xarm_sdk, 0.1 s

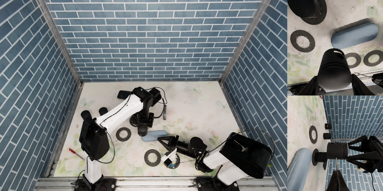R 194 -26 134, 42 91 -8, 5 7 100, 2. L 257 64 172, 0 1 -100, -22 -98 -1, 56. Camera -130 62 889, 64 0 -77, -1 -100 0
right.set_servo_cartesian([193.6, -25.9, 134.5, 94.6, -0.7, 155.2])
right.set_gripper_position(18)
left.set_servo_cartesian([257.0, 64.3, 171.9, -179.4, 0.3, -12.6])
left.set_gripper_position(520)

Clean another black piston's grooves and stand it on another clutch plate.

right.set_servo_cartesian([215.3, -26.6, 150.4, 91.2, 0.2, 135.8])
right.set_gripper_position(0)
left.set_servo_cartesian([282.4, 63.7, 166.9, -179.8, 0.8, -35.5])
left.set_gripper_position(146)
